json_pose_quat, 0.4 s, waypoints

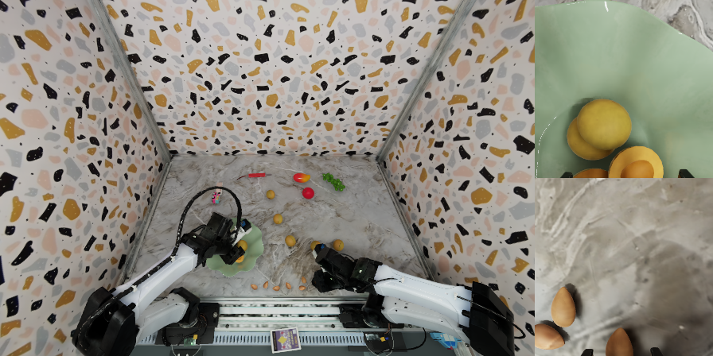R 101 -139 25, 17 32 -93, 27 -92 -27, 30. L 203 156 80, 33 -39 -86, -76 -65 1, 57. Camera -137 54 876, 65 -1 -76, 0 -100 1
{"right": {"position": [0.101, -0.139, 0.025], "rotation": [0.153, -0.975, -0.123, -0.106], "gripper": 0.030}, "left": {"position": [0.203, 0.156, 0.080], "rotation": [0.114, 0.877, -0.401, 0.240], "gripper": 0.057}}

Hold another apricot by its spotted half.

{"right": {"position": [0.104, -0.139, 0.025], "rotation": [0.148, -0.975, -0.119, -0.114]}, "left": {"position": [0.200, 0.164, 0.074], "rotation": [0.104, 0.882, -0.399, 0.229], "gripper": 0.058}}
